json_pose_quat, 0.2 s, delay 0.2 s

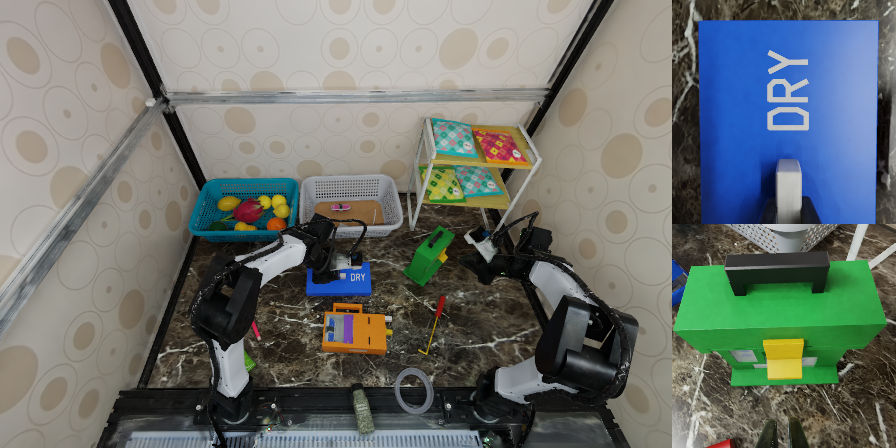R 347 -310 140, 55 56 -62, 72 -70 0, 8. L 338 59 75, 11 -44 -89, -99 0 -13, 12. Camera -122 65 875, 64 0 -77, 0 -100 0
{"right": {"position": [0.347, -0.310, 0.140], "rotation": [0.170, -0.830, -0.349, -0.401], "gripper": 0.008}, "left": {"position": [0.338, 0.059, 0.075], "rotation": [0.117, 0.676, -0.698, 0.204], "gripper": 0.012}}

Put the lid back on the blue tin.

{"right": {"rotation": [0.171, -0.830, -0.349, -0.400], "gripper": 0.007}, "left": {"position": [0.344, 0.055, 0.070], "rotation": [0.127, 0.671, -0.700, 0.208], "gripper": 0.000}}
